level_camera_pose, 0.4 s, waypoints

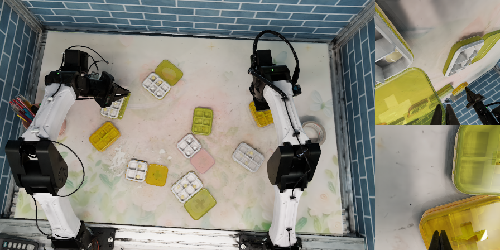R 269 911 298, 24 97 2, 11 -1 -99, 1. L -211 869 319, 69 71 13, 40 -53 75, 5. Camera 948, 0 97 23, 100 0 0
R567728325524597502511499401001 L447717330569571513540447575005

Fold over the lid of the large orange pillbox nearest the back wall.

R568729324525597501511498401001 L448718329574567511536448577000
